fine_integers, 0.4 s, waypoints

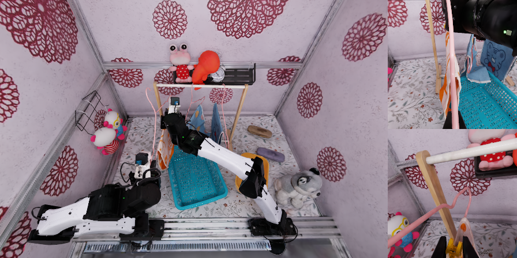R 413 174 385, 95 30 -11, 26 -93 -24, 18. L 166 215 343, 95 -16 -28, -17 -99 0, 3. Camera -129 63 896, 64 0 -76, -1 -100 0
41310,17355,38481,-21062,-624,-18159,1785,16589,21506,34270,24288,-2076,18233,320

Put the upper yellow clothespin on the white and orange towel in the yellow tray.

40417,15865,42198,-21142,-1173,-18008,1346,16756,21306,34431,23748,-1481,18082,0
